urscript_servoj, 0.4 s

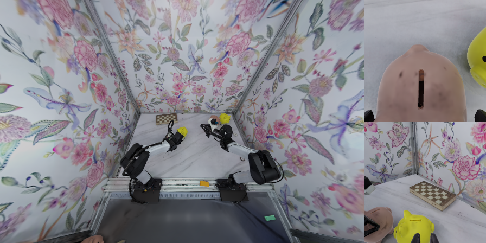R joints 14 83 37 42 -40 0, 363 -103 249, 60 80 -4, 80 -60 -4, 10. L joints -41 90 50 -22 -35 -46, 326 153 93, 67 19 -72, 26 -97 -2, 94. Camera -133 55 885, 65 0 -76, 0 -100 0
servoj([0.2409, 1.4400, 0.6418, 0.7304, -0.6933, -0.0078]) # right
rq_move(229) # right
servoj([-0.7222, 1.5788, 0.8679, -0.3776, -0.6156, -0.8113]) # left
rq_move(0) # left

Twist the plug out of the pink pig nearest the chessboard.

rq_move(230) # right
servoj([-0.7119, 1.5848, 0.8689, -0.3666, -0.6219, -0.8087]) # left
